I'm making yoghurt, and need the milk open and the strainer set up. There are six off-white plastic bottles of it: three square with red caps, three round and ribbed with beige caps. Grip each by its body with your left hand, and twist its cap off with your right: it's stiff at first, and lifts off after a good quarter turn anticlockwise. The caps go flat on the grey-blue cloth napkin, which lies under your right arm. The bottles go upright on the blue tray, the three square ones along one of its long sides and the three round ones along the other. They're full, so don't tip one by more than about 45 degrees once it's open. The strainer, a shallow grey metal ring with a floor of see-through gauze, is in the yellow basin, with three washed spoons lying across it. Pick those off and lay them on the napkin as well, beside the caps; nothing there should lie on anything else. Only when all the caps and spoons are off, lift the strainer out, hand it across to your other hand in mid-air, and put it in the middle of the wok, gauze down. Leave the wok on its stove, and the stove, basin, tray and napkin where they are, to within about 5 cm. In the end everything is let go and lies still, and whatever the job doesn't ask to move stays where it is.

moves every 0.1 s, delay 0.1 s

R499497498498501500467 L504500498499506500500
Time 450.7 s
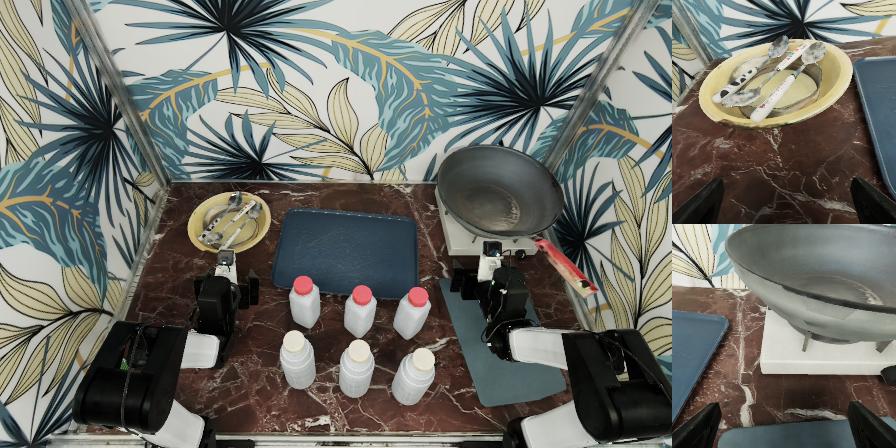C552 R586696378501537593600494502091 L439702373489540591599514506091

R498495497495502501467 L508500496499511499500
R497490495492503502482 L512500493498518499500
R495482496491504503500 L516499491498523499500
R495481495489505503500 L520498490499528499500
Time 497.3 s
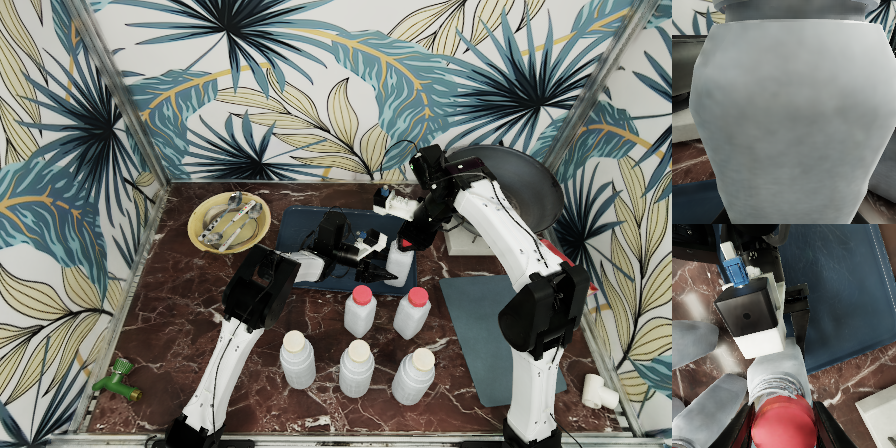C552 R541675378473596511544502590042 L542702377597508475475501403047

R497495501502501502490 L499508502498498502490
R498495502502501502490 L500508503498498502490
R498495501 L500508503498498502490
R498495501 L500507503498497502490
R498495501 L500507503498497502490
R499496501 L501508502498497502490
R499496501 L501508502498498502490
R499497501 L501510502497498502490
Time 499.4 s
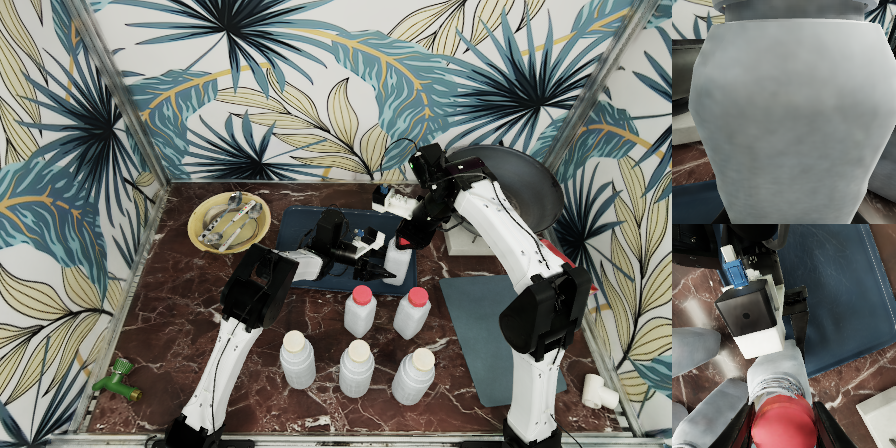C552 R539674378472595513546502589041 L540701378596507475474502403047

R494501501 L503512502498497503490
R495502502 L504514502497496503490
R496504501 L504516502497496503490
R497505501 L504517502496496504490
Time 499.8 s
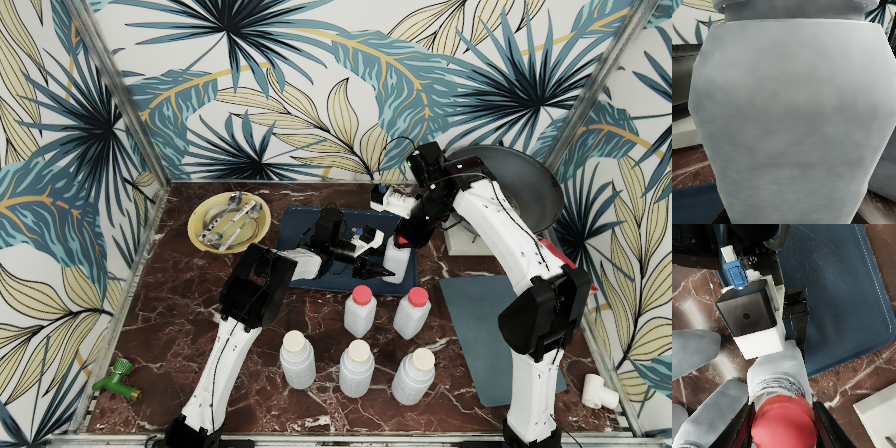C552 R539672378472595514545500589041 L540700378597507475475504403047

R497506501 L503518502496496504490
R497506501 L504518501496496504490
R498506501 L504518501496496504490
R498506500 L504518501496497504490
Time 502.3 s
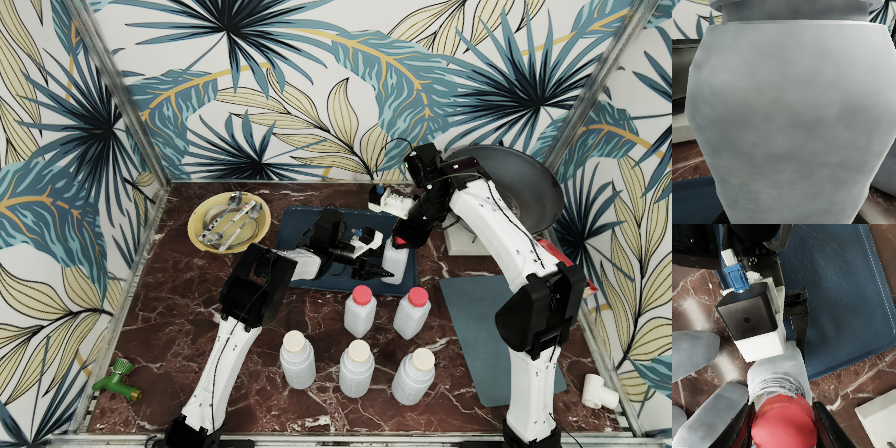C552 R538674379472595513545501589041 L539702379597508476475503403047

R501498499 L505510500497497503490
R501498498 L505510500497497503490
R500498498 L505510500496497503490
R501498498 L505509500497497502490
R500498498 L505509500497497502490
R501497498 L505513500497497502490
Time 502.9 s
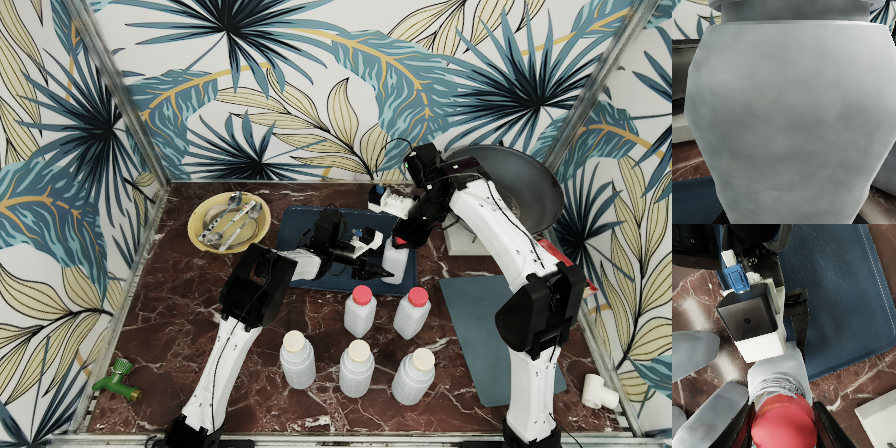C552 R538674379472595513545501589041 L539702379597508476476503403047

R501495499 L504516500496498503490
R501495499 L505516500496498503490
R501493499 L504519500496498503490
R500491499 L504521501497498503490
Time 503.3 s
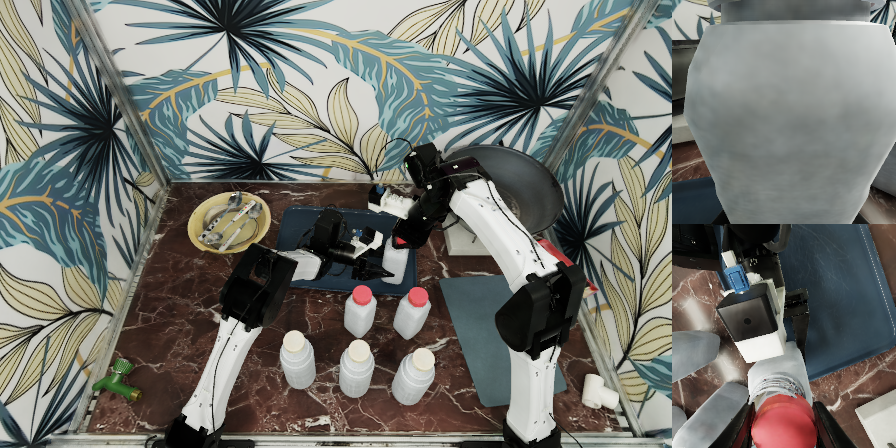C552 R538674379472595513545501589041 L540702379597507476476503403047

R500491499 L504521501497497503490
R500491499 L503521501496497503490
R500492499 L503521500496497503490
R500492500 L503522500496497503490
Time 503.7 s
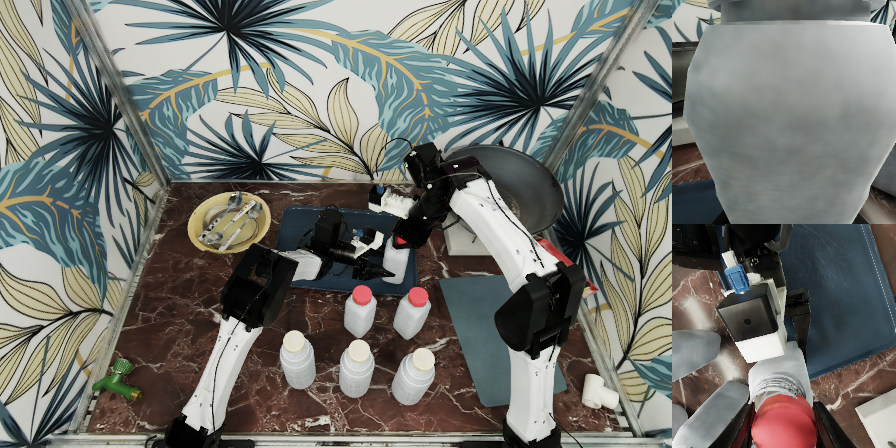C552 R538674379472595513545501589041 L540701379597507476475504403047

R500492500 L502522500495497504490
R500492500 L502521500495497504490
R500492500 L502522500495497504490
R499493500 L502522500495497504490
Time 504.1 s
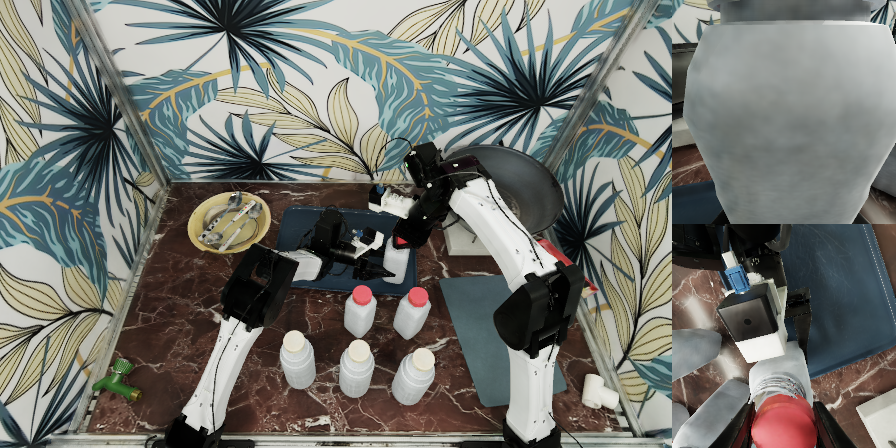C552 R538674378473595512545502589041 L540701379597507476475505403047

R499493500 L502522500495497504490
R499495501 L501523500494497504490
R499496501 L501524500494497505490
R499496501 L501525500494497505490
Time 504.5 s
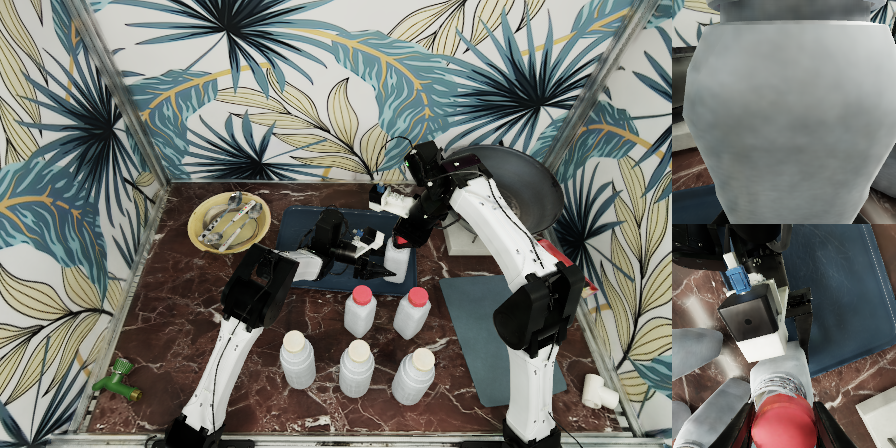C552 R538673378473596512545502589041 L541701379597506476475506403047

R499497501 L500525500494497505490
R499497501 L500525500494497505490
R499497501 L500525500493497505490
L501521500494498504490
R500500500500500500490 L500500500500500500490
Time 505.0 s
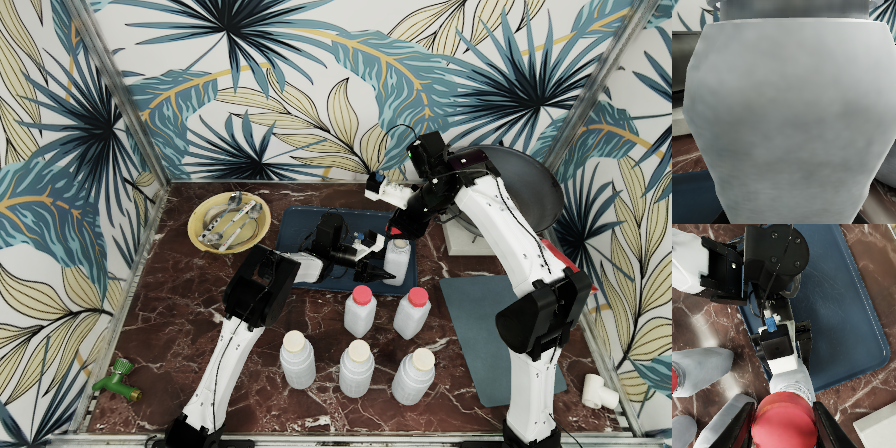C552 R532662378459589519542500591041 L541705379597508478478503402047

R500500500500500500490
R502505503
R508511504500502494490
R514518505499504490490
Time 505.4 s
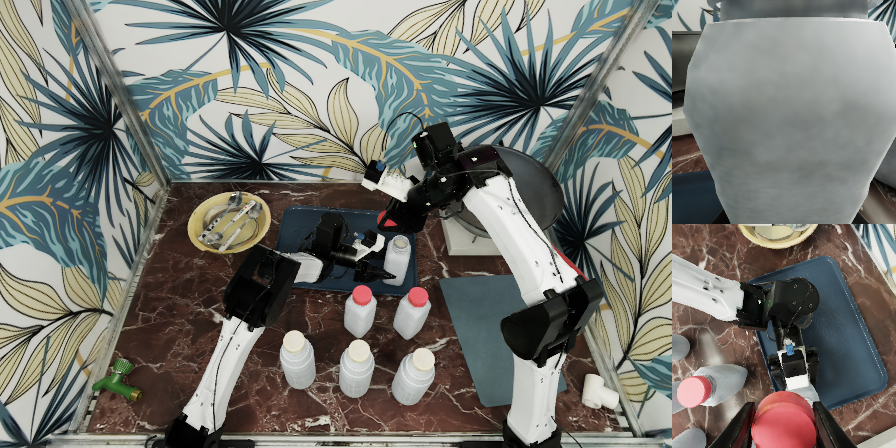C552 R527654377448583520538502593041 L541705379597508478478503402047

R517524506498505488490
R518526507497505487490
R518527507497505487490
R518527507497505487490
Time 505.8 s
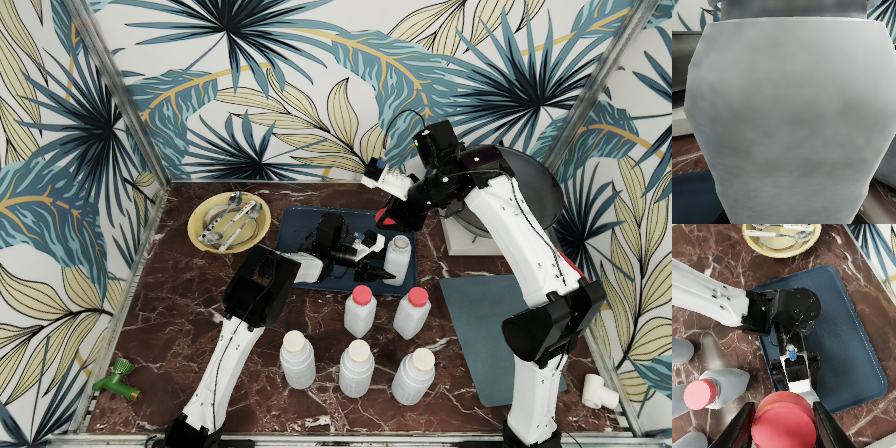C552 R526653376446582520537502593041 L541705379597508478478503402047

R517526507497505487490
R516524507498504489490
R513520507498503491490
R509515506499502493490
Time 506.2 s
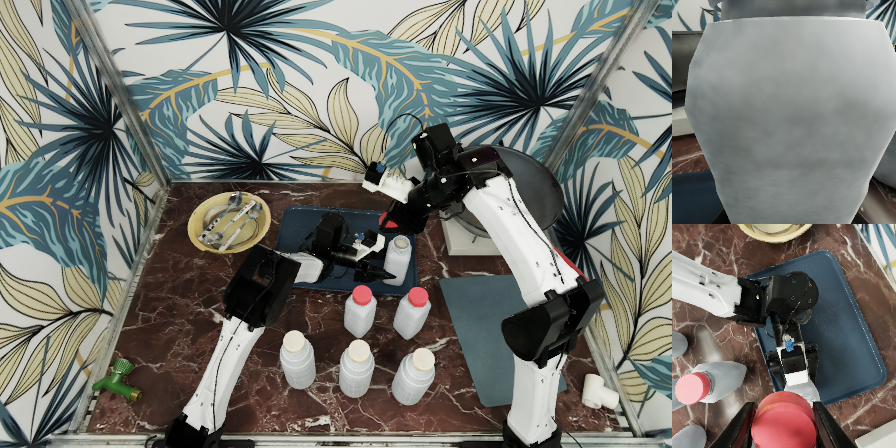C552 R528656376452585519539501592041 L541705379597508479478503402047

R505507505500501496490
R502500503
R501496501
R499494501
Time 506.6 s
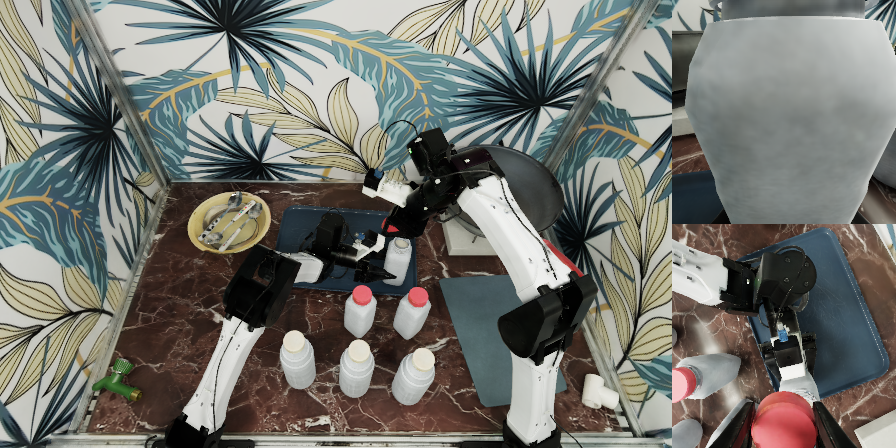C552 R530660377457588518541501591041 L541705379597508479478503402047

R499494501
R499494501
R499496500
hold
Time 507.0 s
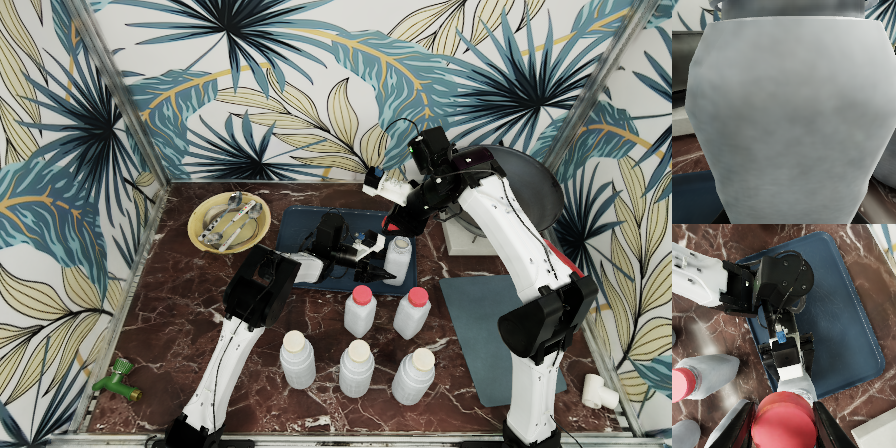C552 R530659378457588520540500591041 L541705379597508479478503402047

hold
hold
R504502497500503500490 L499497500500500500540
R509505494499505499490 L499494500500500500540
R515508490498509498490 L490490502500500500536
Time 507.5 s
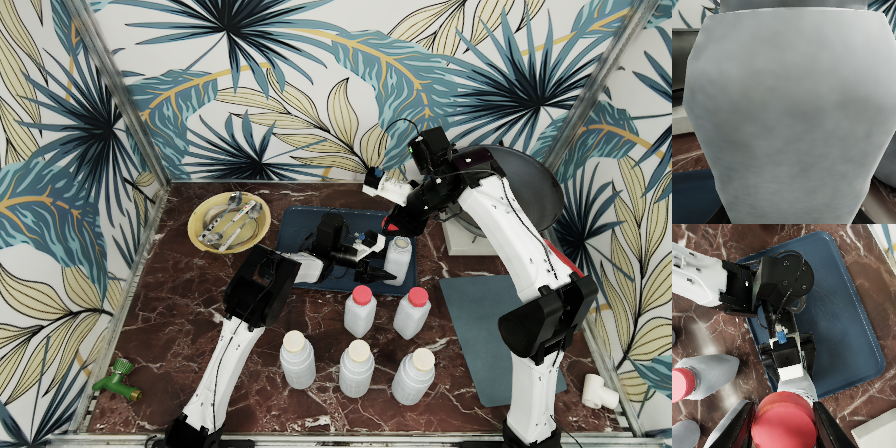C552 R530661377457588518541501591041 L541707380598510481481500402068

R520503490499512498490 L481473501504502497505
R522500491501514498490 L470467502505501497500
R523500492501515497490 L461461503506501496500
R522503492501516497490 L454456504508501495500
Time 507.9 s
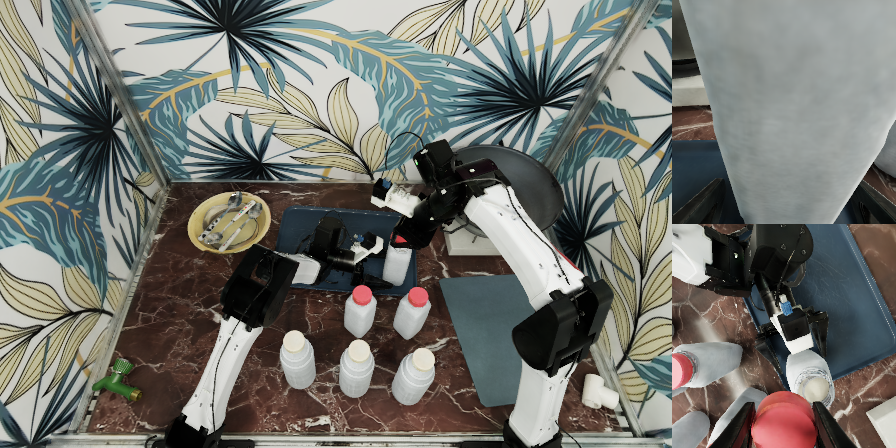C552 R536665373462591517548504587041 L538710380598515485486494401089

R522506493500516497490 L452451502508501494500
R523507493500516497490 L453449492508502493500
R523507494500516497490 L457447485509504492500
R523508494500516497490 L460445479510506491500
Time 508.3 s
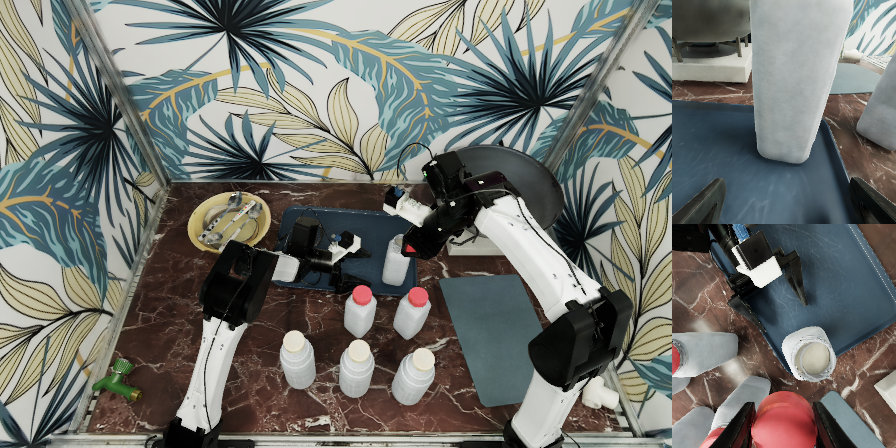C552 R542669369468593519559504580041 L523711380598519492493491401089

R523509494500516497490 L462444478511507490500
R523510495501516497490 L462443476512506489500
R523510496501516497490 L463442476513506488500
R522511498501516497490 L464442476514505487500
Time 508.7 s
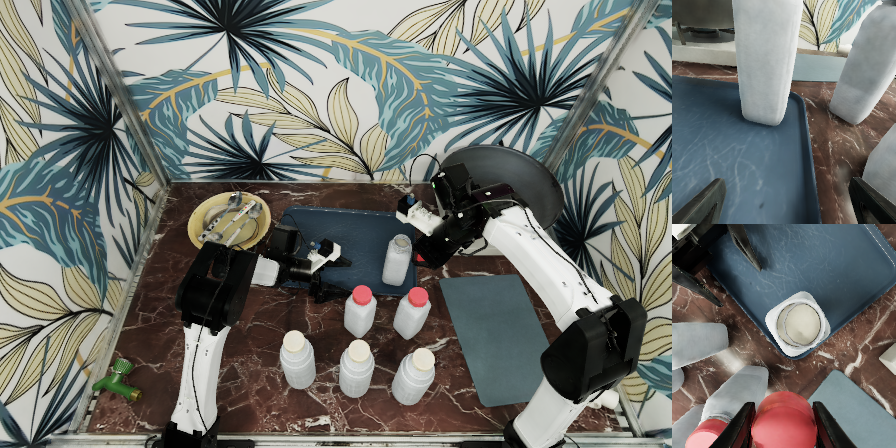C552 R549674366474595520570504572041 L510710373597523494497487401089

R521512499501516498490 L465442477515504487500
R520514500501516498490 L465444477515503487500
R520515500501515498490 L465445477515503487500
R519515502502514499490 L466446477515502486500
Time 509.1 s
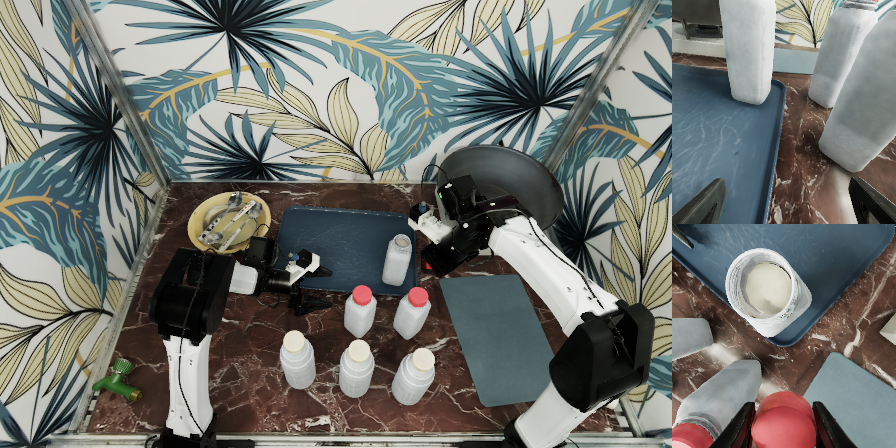C552 R555679365479596520579504561041 L498708365597524498501487401089

R519515503503514499490 L467447476515500486500
R519515503503514499490 L468449475514499486500
R518515504504513499490 L468450477515498487500
R517515505504512499490 L469450478516497487500
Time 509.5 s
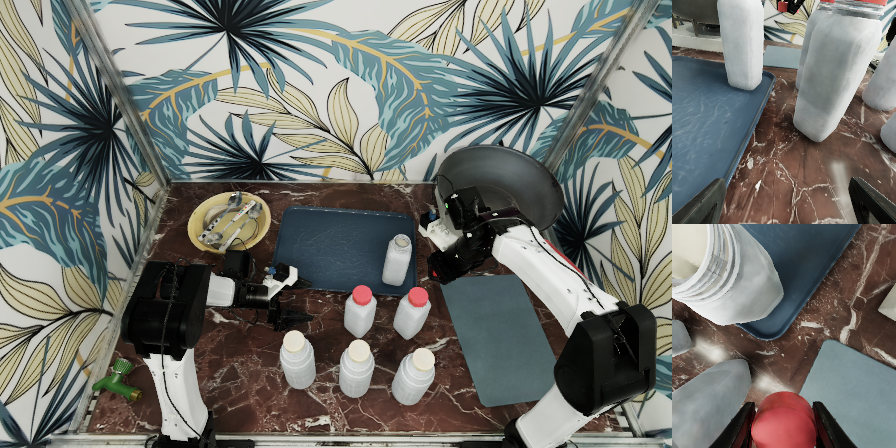C552 R561686364483596520585504552041 L487706356597524504508487401089

R517516505505512499490 L469452476516496488500
R517515506505511500490 L472454474515494488500
R517515506505511500490 L473455474515493488500
R517515507506511500490 L475457472515492489500
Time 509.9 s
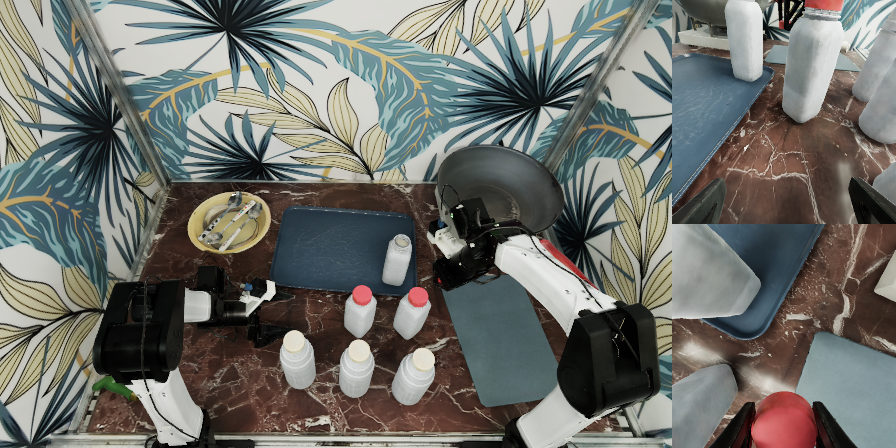C552 R566693364485597521590504543041 L477704347596525514517489402089

R516515507506510500490 L476458473516491489500
R511509506506508500490 L485460483516494489500
R511506507506507499490 L489462484515494490500
R510506507506507499490 L491463487515493490500
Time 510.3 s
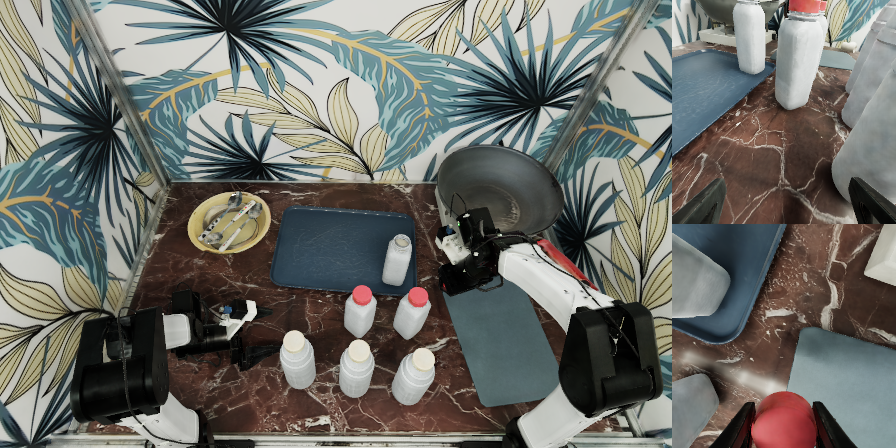C552 R570699365487596524593504536041 L469703336594525525528490404089

R511508505505507499490 L490463486515492491500
R509505503504506499490 L493464494515495491500
R508503504505505499490 L495466497515496491500
R507503504504505499490 L496468497514495491500
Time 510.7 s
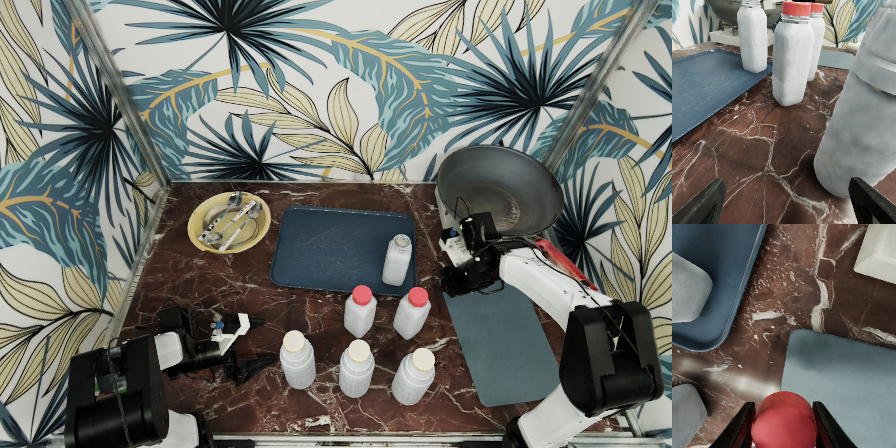C552 R572702365488596526594503533041 L467701330591526531535491407089

R508504502504505499490 L495468496515494491500
R508503502503504499490 L496467499515495491500
R507503502503504499490 L496468501514495491500
R506502502503504499490 L496469500514496491500
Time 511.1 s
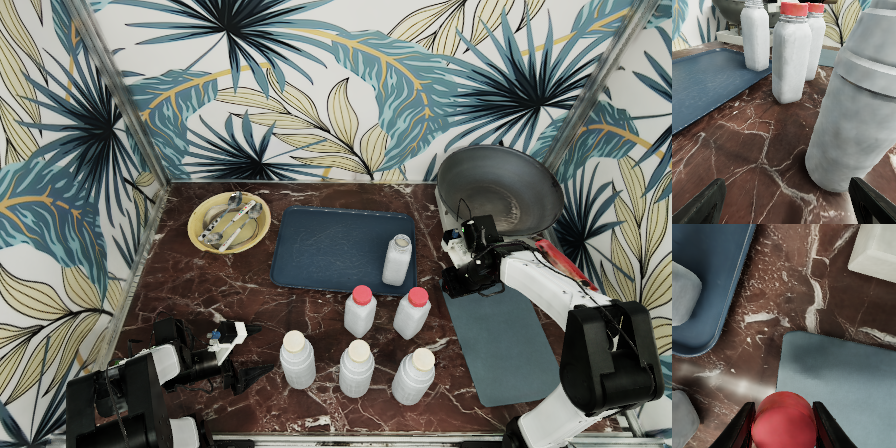C552 R573704366488595528595503530041 L466701326589526537540492409089

R506503501503504499490 L496469500515495491500
R506504500502504499490 L496469501515496491500
R506503500502504499490 L497469504515497491500
R505501501502503499490 L498469507515498491500
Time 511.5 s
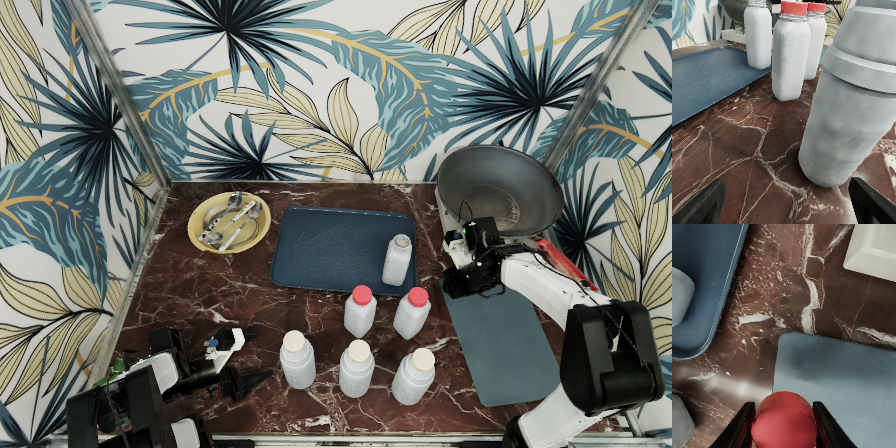C552 R574705366488595529596503529041 L465701323588526539543491410089

R504500501502503499490 L498469510516498491500
R504500500502503499490 L497469511516498491500
R503500500502503499490 L497469511516498492500
R503500499502503499490 L497469512516498492500
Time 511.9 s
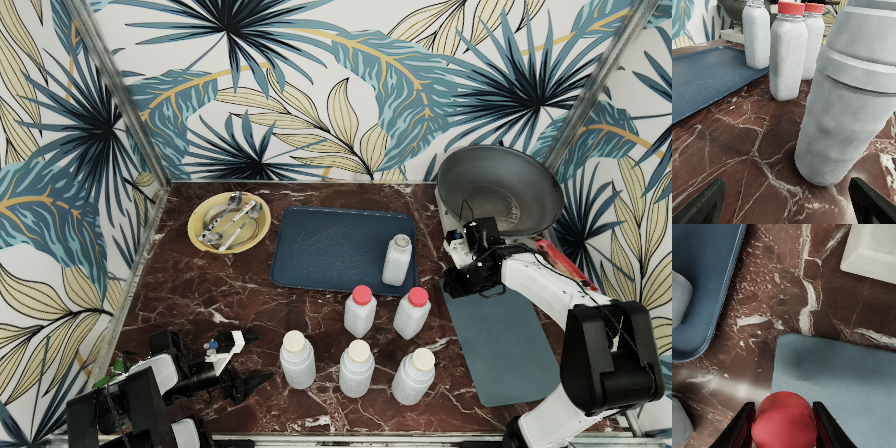C552 R574705366488595529596503529041 L465701322588525540543491410089

R503499499 L497471511515499492500
R502497501 L498475509512499492500
R501497502 L499481507508500492500
R500498501 L501485503505500494500
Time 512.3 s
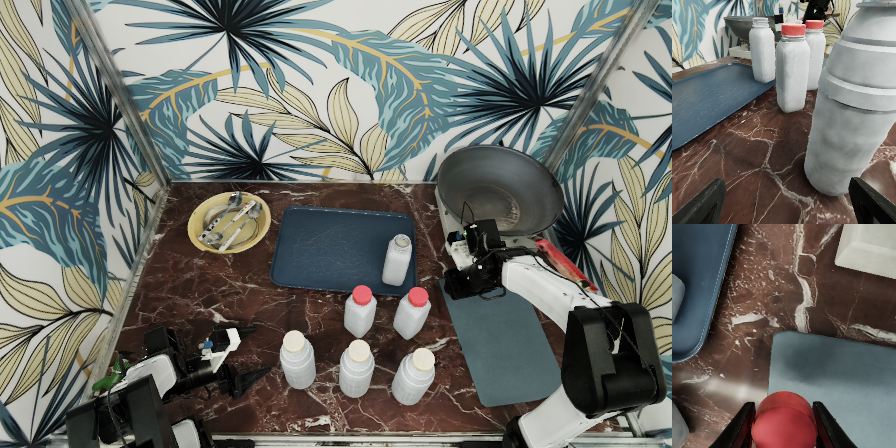C552 R575706366490595530596502527041 L465696325588519543544499410089

L501489502504500496500
L500493502503500497500
L500497501
hold
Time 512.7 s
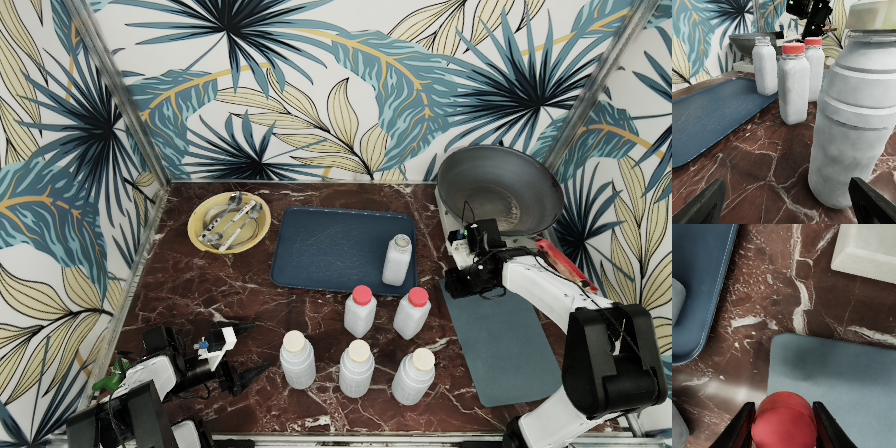C552 R575705366490594531596501526041 L465693325589513544544502410089

hold
hold
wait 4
R502506503 L505504495500502500500
R503512505499499500490 L509506491500505500500
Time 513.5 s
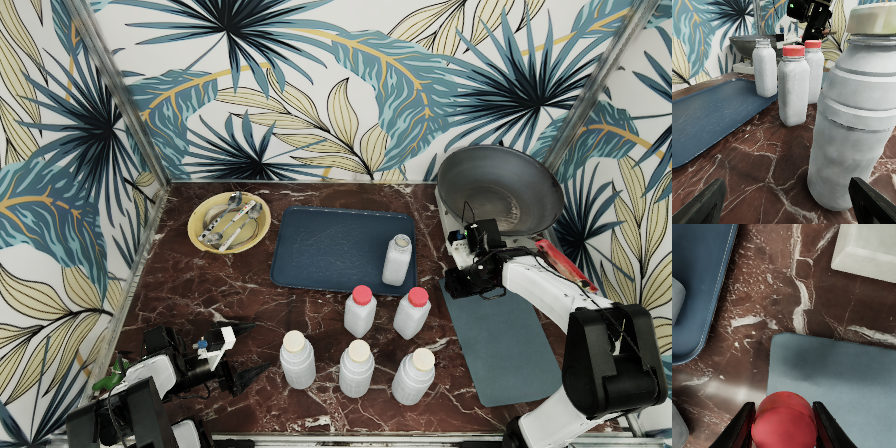C552 R575705366490594531596501526041 L465693325589512544544501410089

R505520509 L517509485500509499500
R506528512 L522511481499513499500
R506532511497498499490 L525510481500515499500
R504529509498497499490 L524510484500516500500
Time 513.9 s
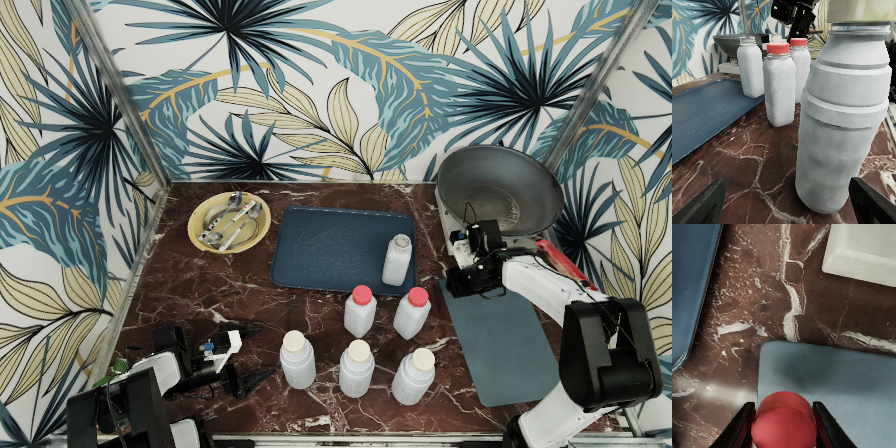C552 R577709369491594532597501525041 L469695323593512535535499406089

R501523508499497500490 L524509487501516501500
R500519506 L523509490500516501500
R499515504 L521508494500515501500
R499513502 L518508497499513501500
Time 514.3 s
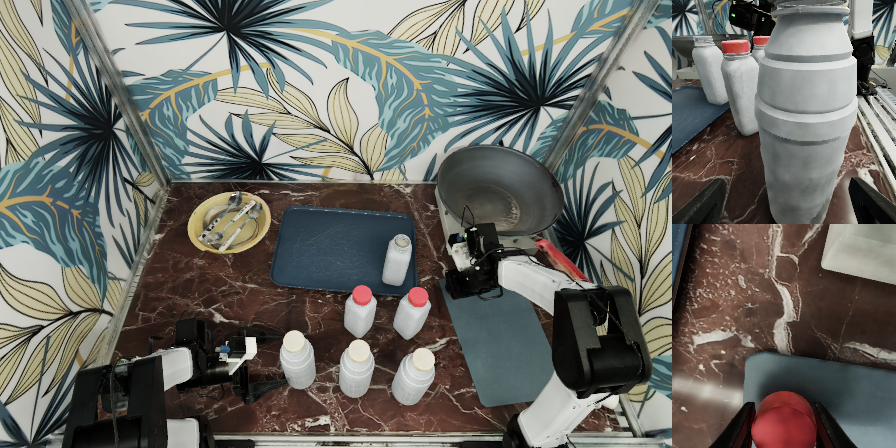C552 R578714371492595531597500525041 L477697319598512517517501401089

R499511501 L514506500500511502500
R499511500 L512505501501509502500
R498511499497498500490 L511505499501507502500
R498511498497498500490 L510506497500506502500
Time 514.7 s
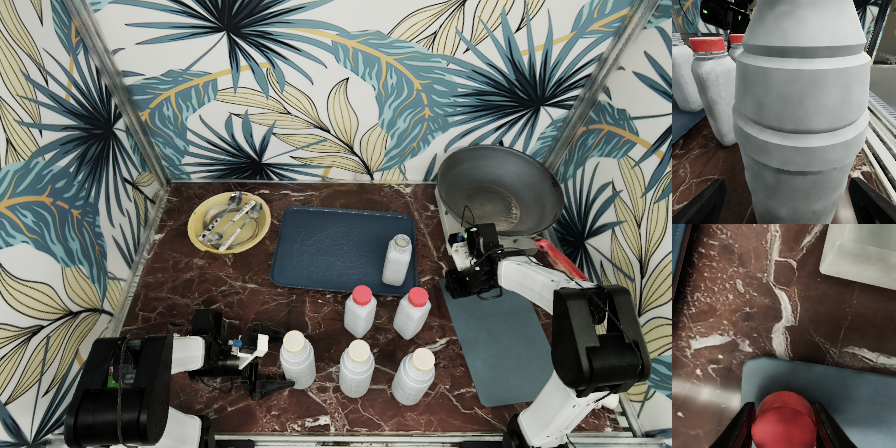C552 R578714371491594532597500526041 L482698319599511504505500400089

R498509498497498500490 L509506498500506502500
R499504500 L509507498499506502500
R499502500 L508507498499505503500
R499502500 L505505498500503503500
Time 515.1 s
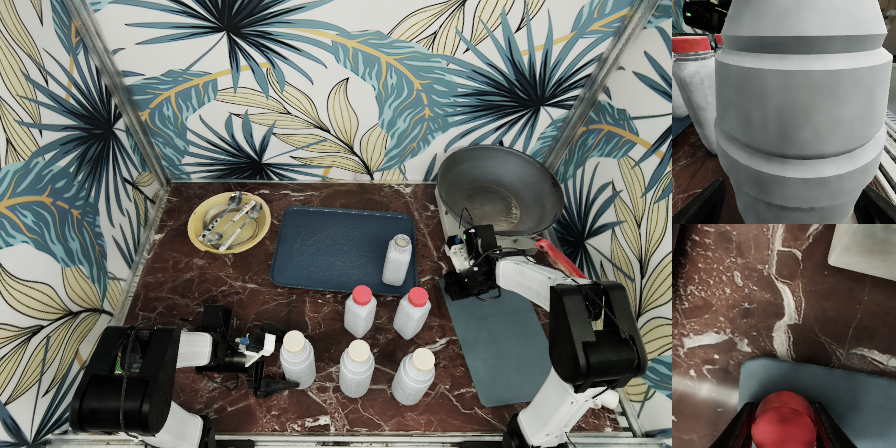C552 R578716371491595531596500527041 L485699319599511498498500400089

R499502500 L503505498
L501505499
R500502499 L501505498
R501502498 L501505497
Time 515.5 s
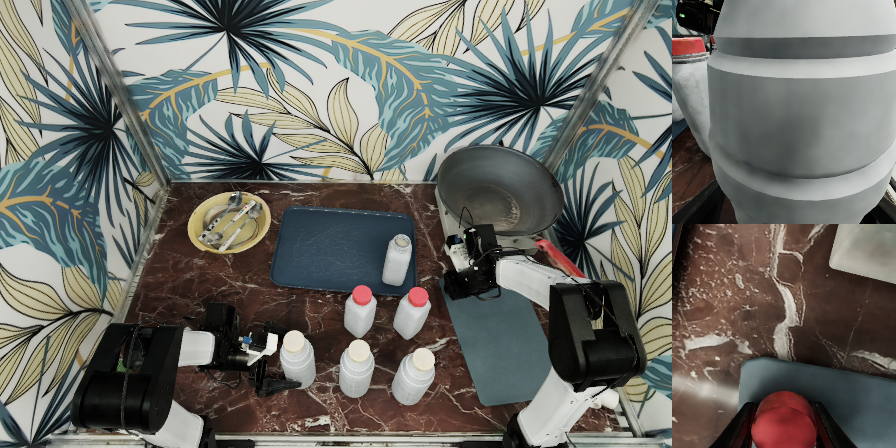C552 R578716371490595531596501527041 L486699319599511496496501400089

R501502498 L501505497
R501502498 L501505497
R501502498 L500504497
R501502498 L500502497
